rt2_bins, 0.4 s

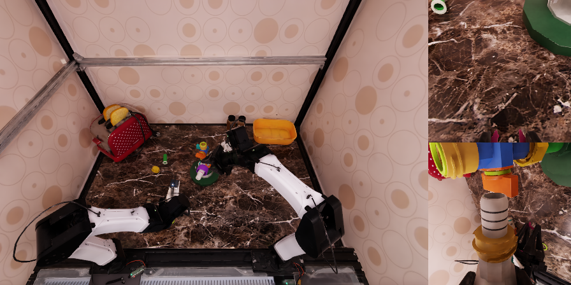R 297 -33 237, 22 75 -62, -31 -55 -78, 31. L 241 107 49, 75 -5 -66, -13 -99 -7, 26. Camera -131 -52 878, 64 -1 -77, -1 -100 1

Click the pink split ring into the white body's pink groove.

0 128 128 128 129 128 129 196 128 119 148 153 94 88 190
